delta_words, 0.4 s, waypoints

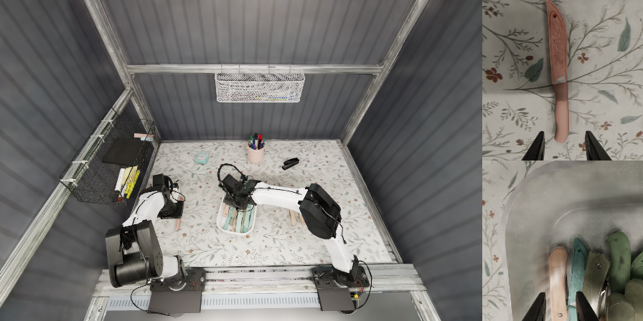R -44 820 436, -27 89 37, 91 36 -22, 25. L -289 817 368, 2 99 16, 100 -2 1, 35. Camera 880, 0 77 64, 100 0 0

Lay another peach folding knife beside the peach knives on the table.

R left 9 down 30 away 17 cw 1 close 1 L right 0 open 1
